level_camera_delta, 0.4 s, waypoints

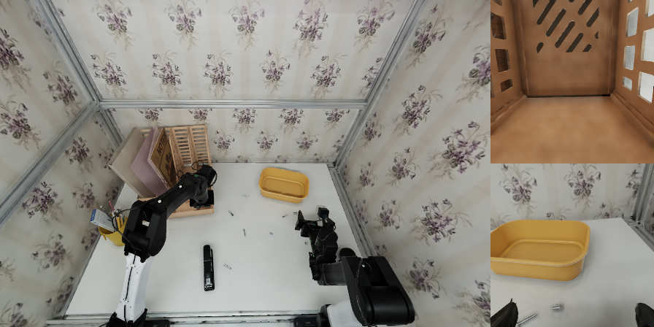R 282 764 432, 6 20 98, 100 6 -8, 88. L -174 842 520, -4 97 22, 99 1 13, 15. Camera 883, 1 73 68, 100 -2 0

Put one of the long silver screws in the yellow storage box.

R495506503491503506495 L500484493500500500499
